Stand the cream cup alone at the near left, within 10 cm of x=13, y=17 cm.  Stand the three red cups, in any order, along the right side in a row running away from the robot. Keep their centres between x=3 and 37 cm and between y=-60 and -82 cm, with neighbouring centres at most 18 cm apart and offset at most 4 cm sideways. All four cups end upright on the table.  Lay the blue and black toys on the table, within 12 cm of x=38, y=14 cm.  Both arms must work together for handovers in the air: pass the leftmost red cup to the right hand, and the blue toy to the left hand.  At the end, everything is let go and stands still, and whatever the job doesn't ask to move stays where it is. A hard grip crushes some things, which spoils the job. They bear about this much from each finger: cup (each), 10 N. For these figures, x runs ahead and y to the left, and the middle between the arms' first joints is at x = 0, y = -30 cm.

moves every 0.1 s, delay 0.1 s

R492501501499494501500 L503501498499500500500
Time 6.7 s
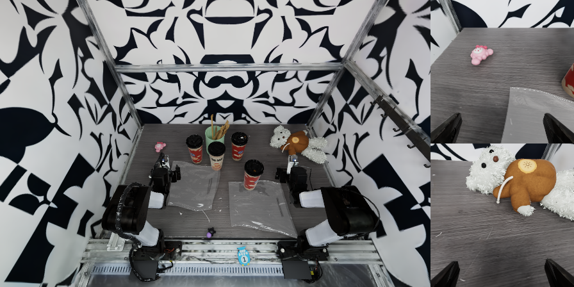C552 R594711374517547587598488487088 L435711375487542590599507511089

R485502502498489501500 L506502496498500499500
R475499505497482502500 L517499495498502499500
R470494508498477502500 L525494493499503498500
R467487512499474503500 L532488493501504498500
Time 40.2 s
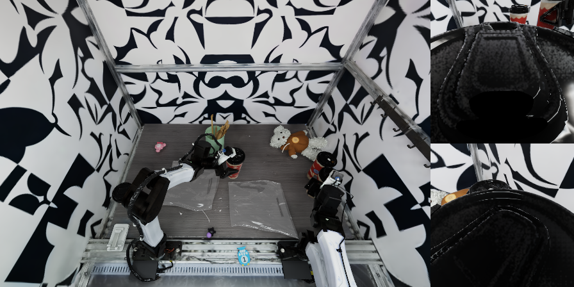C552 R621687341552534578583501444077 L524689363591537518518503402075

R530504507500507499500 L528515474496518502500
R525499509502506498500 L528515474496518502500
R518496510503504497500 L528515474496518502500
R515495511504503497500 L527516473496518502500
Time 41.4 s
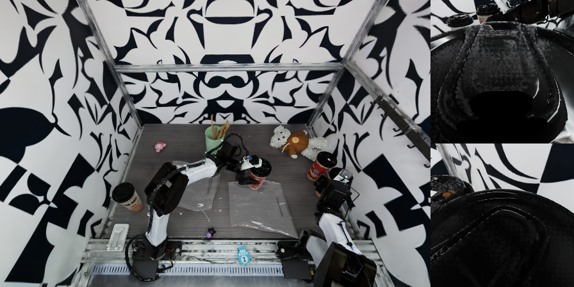C552 R635694345562537569575500433077 L549687347591538482478505402075

R498511499 L507516488495508502500
R499509498 L507517489495508502500
R499508498 L505517489495507502500
R499509498 L505517489496507502500
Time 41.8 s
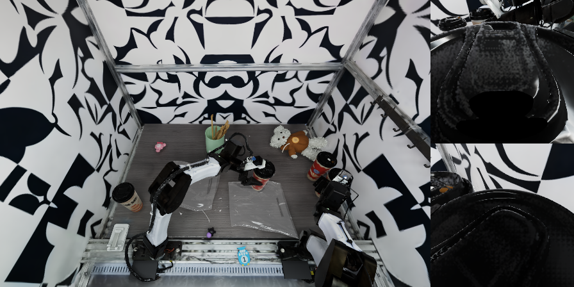C552 R635695345562536570575500433077 L552687346590537477474505404075

R498510498 L505517489496507502500
R498510497 L505516489496506502500
R499509497 L505516490495506502500
R500505499 L505517489495506503500
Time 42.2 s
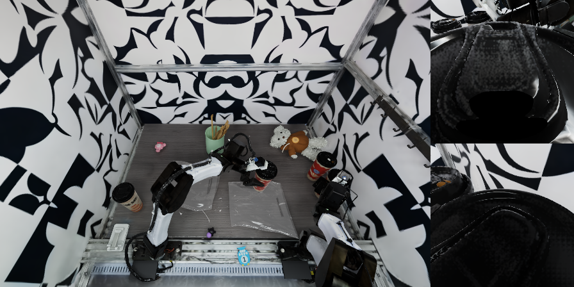C552 R635697344562537569575500434077 L554687344589537475471505405075

R500502500500500500511 L504517491495506503500
R500501500500500500511 L503517491495506503500
R500500500500500500507 L501518492495505502500
L500518493495504502500
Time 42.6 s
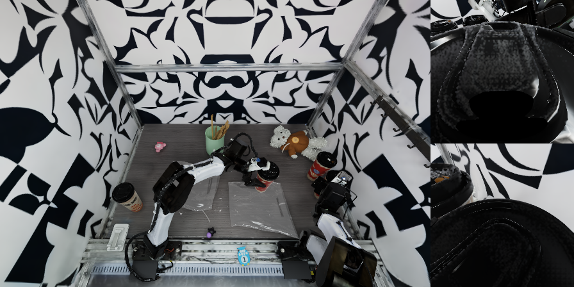C552 R635697344562537569575500434087 L555686343588538473468505405075

R499502499 L499518493495504502500
R499502499 L499518493495504502500
R500502499 L499518493495504502500
R500502499 L499518493495504502500
R500502499 L499516494496503502500
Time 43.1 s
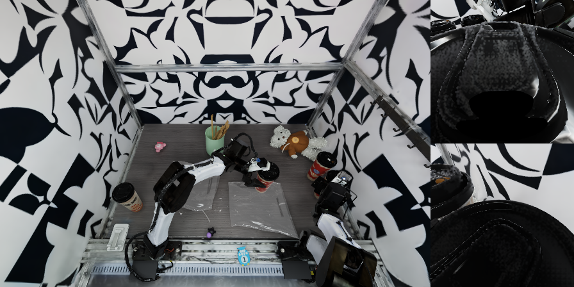C552 R635697344562536570575500434087 L556688343588538471467504406075

R499502499 L499510495497502502500
R499502499 L499504497
R500502499 L499501498
hold
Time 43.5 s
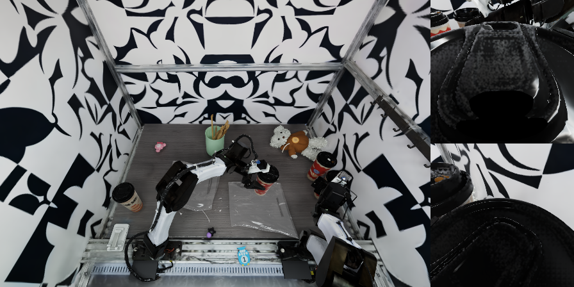C552 R635698344562537569575499434087 L555691342587538468465501406075

hold
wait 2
R497504495498501501500
R495508489495502502500
R492510483494502503500
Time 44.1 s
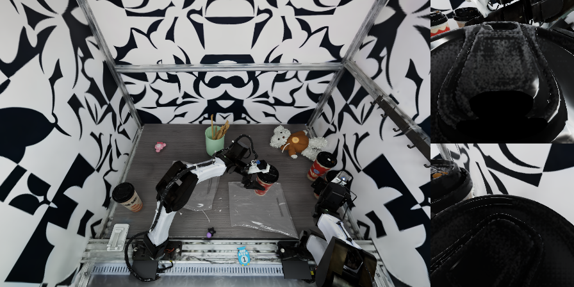C552 R634698343562538569575499434087 L555691341586538468465500406075

R488511479493502503500
R478515477490497504500
R468520477488491505500
R461516479489484506500
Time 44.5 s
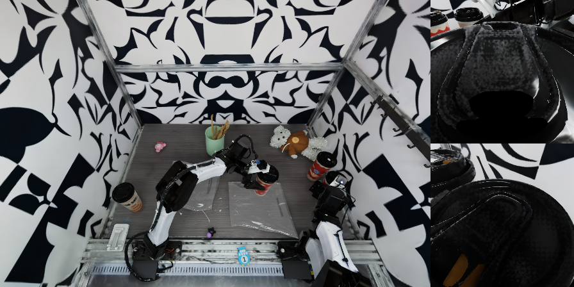C552 R630698338560540569576497435087 L555691341586538468465500406075

R456514481491478506500
R454509484492474505500
R454505487494471504500
R458502489494469503500
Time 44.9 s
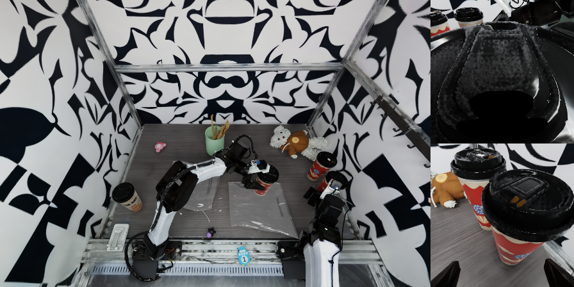C552 R619696334546541579587497450087 L555691341586538468465500406075

R460494490497468502500
R459487495499465500500
R455483499502462499500
R454481502503462499500
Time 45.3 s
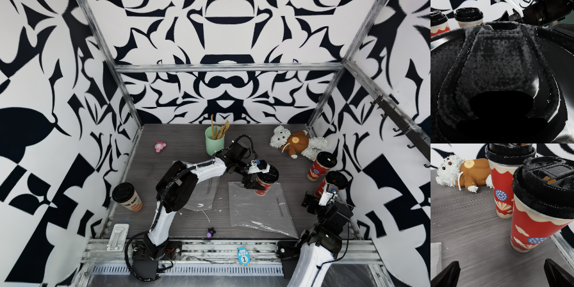C552 R612696329528544585596496471087 L555691341586538468465500406075

R454479503504462499500
R455478504505463499500
R458477505507465499500
R461478504508467499500
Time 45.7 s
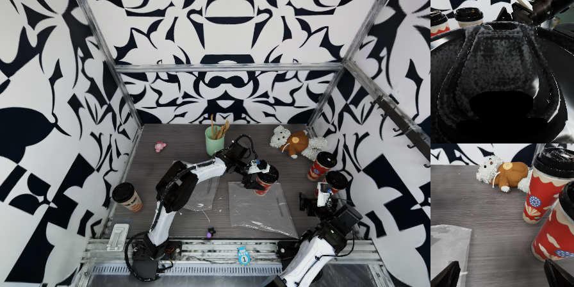C552 R602693330500544590600496501087 L555691341586538468465500406075

R463478504508468499500
R466478503508469500500
R468478503508469501500
R468479503508469503500
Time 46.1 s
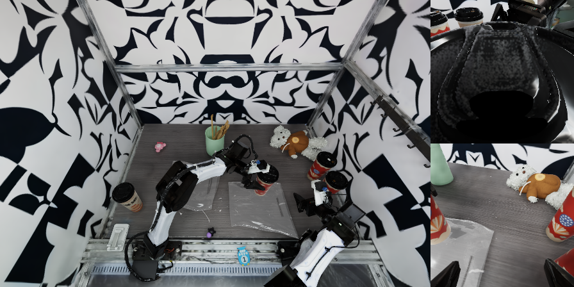C552 R594690331476542587596496529087 L555691341586538468465500406075

R468480502509469503500
R468479501509470504500
R469479501510471505500
R470478501509471506500
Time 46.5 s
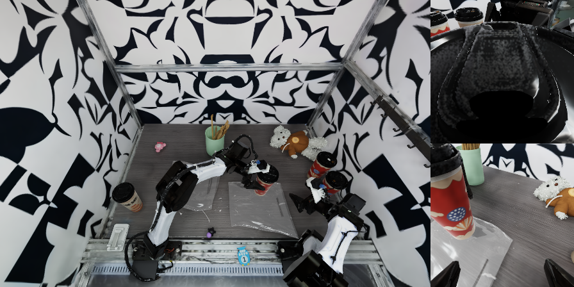C552 R587688333450539578583497555087 L555691341586538468465500406075

R470477500509472506500
R472477501508474507500
R473478502506476508500
R476480503505479509500
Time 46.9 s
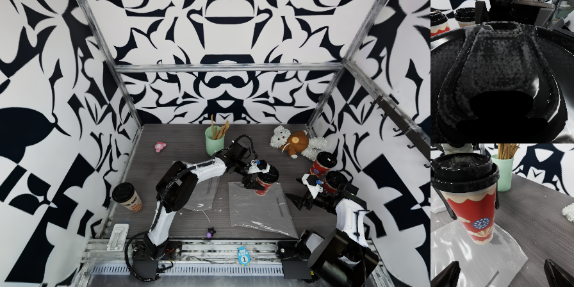C552 R580685335429534561564497577087 L555691341586538468465500406075

R479481503503482509500
R482483502502486509500
R484483501502489509500
R486484501501491509500
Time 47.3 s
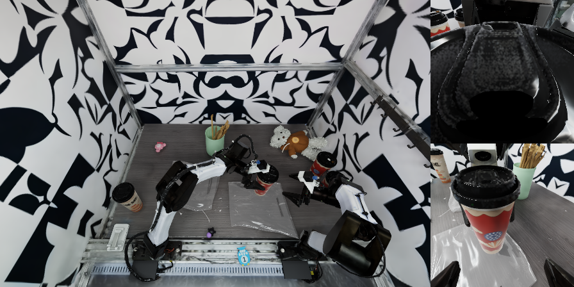C552 R574683336417531547548495588087 L555691341586538468465500406075

R487484501500492509500
R488484501499493509500
R488484501499494508500
R490485501498495508500
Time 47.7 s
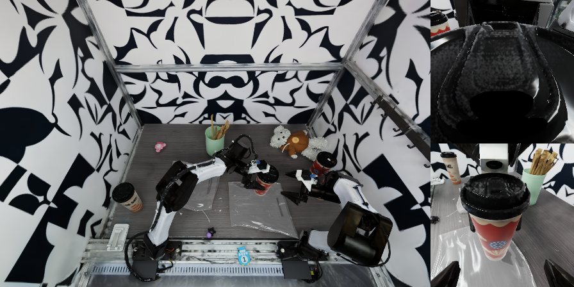C552 R571682337413529539539494592087 L555691341587538468465500406075

R491486501498495508500
R493487501497497508500
R494488500496499508500
R495488499496500508500
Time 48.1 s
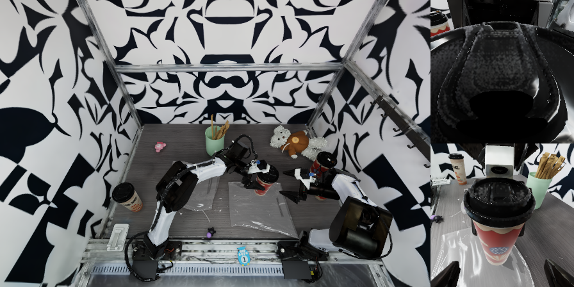C552 R570682338410528535534493594087 L555691341587538468465500406075

R496488500496501507500
R496488500496501507500
R497488500496501507500
R497490500496501507500
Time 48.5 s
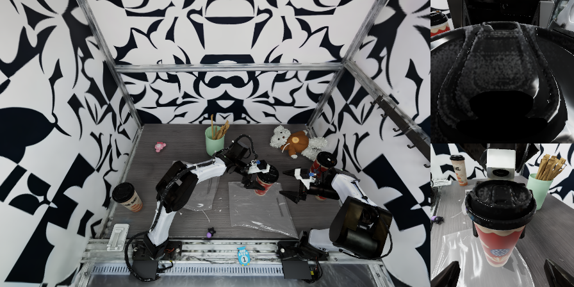C552 R569681338410526534534493594087 L555691341586538468465500406075

R498493499496501505500
R499497499497501503500
hold
hold
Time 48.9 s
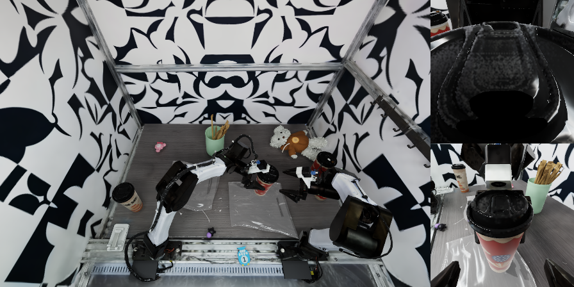C552 R569679337409523535535498594087 L555691341586538468465500406075

hold
hold
R500502505
R500502509500502500500
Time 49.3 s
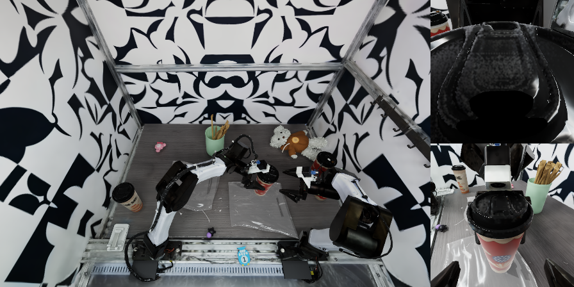C552 R569678337409523535535499594087 L555691341586538468465500406075

R496502512
R493502513502503499500
R488502511503502499500
R487502511503502499500
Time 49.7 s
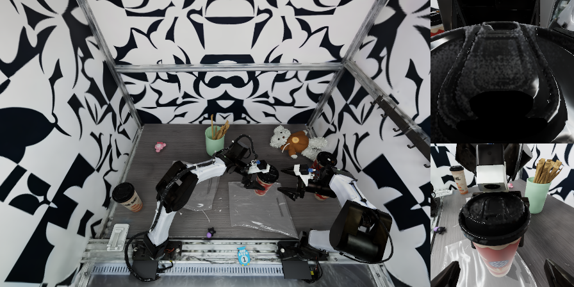C552 R566679340409523535536501593087 L555691341586538468465500406075

R486501511503502499500
R486501510503502499500
R486502509504502499500
R487503509504502498500
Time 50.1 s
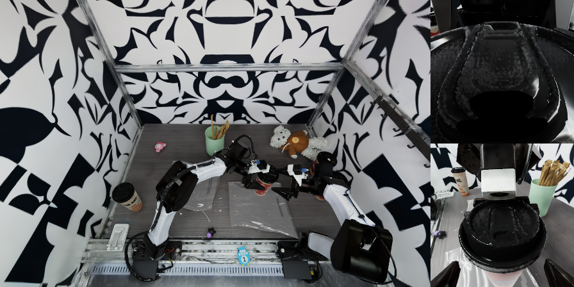C552 R560679339408522533534502594087 L555691341586538468465500406075

R494503510504503497500
R496502511504503497500
R495502510504502497500
R494504508504502497500
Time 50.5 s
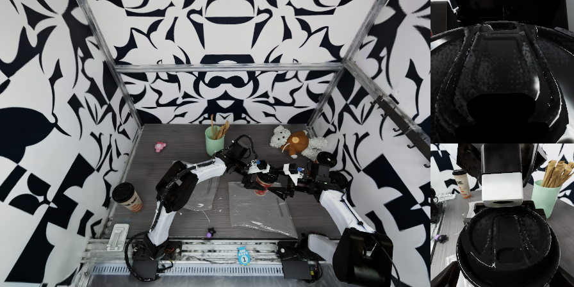C552 R557679340408521532534503594087 L555691341586539468465500406075

R493503507505502497500
R493503506505502497500
R493502506505502497500
R493501506505502498500
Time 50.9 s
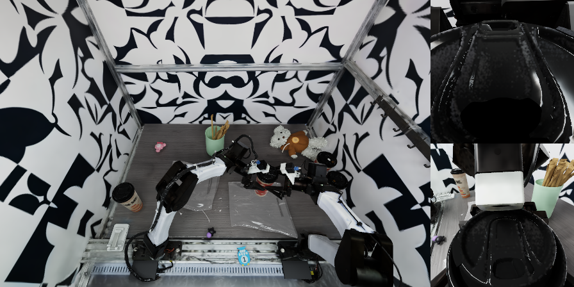C552 R554680341408522532534503594087 L555691341586539467465500406075

R493501506505502498500
R496500505505502498500
R498500504505502498500
R500500503505502498500
